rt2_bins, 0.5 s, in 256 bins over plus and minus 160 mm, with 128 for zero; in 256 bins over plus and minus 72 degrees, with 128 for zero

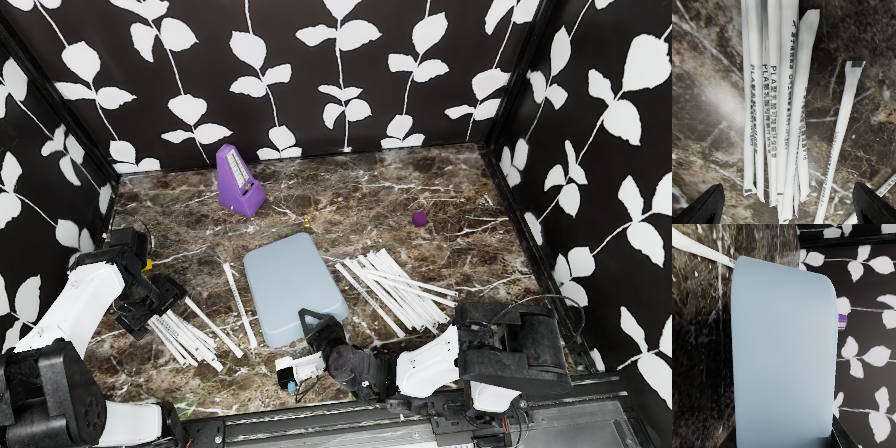R 185 21 112, 80 54 -24, 23 9 97, 41. L 242 331 83, 4 0 -100, 73 -68 3, 83. Camera -117 -30 879, 57 -3 -82, -10 -99 -3

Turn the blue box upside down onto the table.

0 128 128 128 128 128 128 255 128 128 128 129 128 128 22
